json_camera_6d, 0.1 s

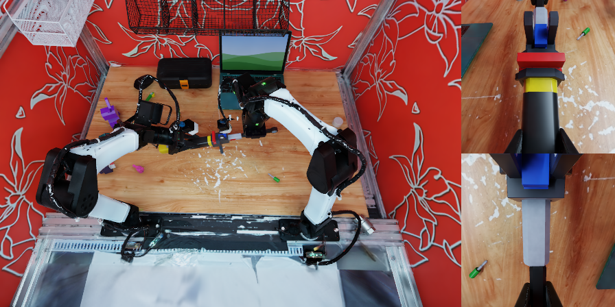R 68 -70 844, -7 35 93, -9 -93 35, 13. L -124 -43 865, 83 13 55, 9 93 -35, 33. Camera 869, 1 -46 -89
{"right": {"position": [0.068, -0.070, 0.844], "rotation": [-0.993, 0.060, -0.099, -0.091, -0.933, 0.348], "gripper": 0.013}, "left": {"position": [-0.124, -0.043, 0.865], "rotation": [0.553, -0.339, -0.761, 0.089, 0.932, -0.350], "gripper": 0.033}}

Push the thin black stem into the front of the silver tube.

{"right": {"position": [0.068, -0.068, 0.844], "rotation": [-0.994, 0.055, -0.092, -0.084, -0.932, 0.352], "gripper": 0.006}, "left": {"position": [-0.125, -0.042, 0.865], "rotation": [0.553, -0.339, -0.761, 0.089, 0.932, -0.351], "gripper": 0.021}}
